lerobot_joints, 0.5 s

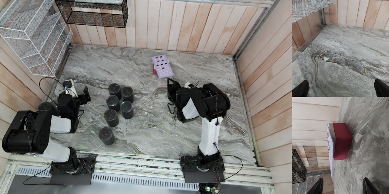R joints 18 118 31 74 2 86, 432 -178 50, 94 25 -24, -22 -12 -97, 55. L joints 0 89 14 59 -7 -4, 369 324 94, 95 12 -27, 14 -99 4, 93. Camera -120 -24 871, 49 -2 -87, -2 -100 1
{"right_j1.pos": 17.5, "right_j2.pos": 118.4, "right_j3.pos": 30.7, "right_j4.pos": 74.1, "right_j5.pos": 2.2, "right_j6.pos": 86.3, "right_grip.pos": 59, "left_j1.pos": 0.4, "left_j2.pos": 88.9, "left_j3.pos": 14.1, "left_j4.pos": 58.8, "left_j5.pos": -7.1, "left_j6.pos": -4.3, "left_grip.pos": 100}

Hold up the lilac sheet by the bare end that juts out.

{"right_j1.pos": 18.0, "right_j2.pos": 118.9, "right_j3.pos": 31.6, "right_j4.pos": 77.3, "right_j5.pos": 3.5, "right_j6.pos": 90.0, "right_grip.pos": 58, "left_j1.pos": 0.4, "left_j2.pos": 88.9, "left_j3.pos": 14.1, "left_j4.pos": 58.8, "left_j5.pos": -7.1, "left_j6.pos": -4.3, "left_grip.pos": 100}
